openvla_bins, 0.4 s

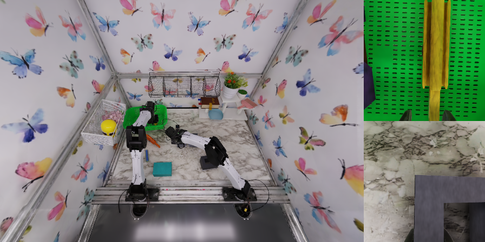R -30 158 985, -1 19 98, 100 -2 1, 20. L -249 6 1052, -7 29 95, 98 -14 11, 31. Camera 888, 0 -64 -77

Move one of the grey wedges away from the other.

132 124 118 125 131 125 0 128 128 128 128 128 128 84
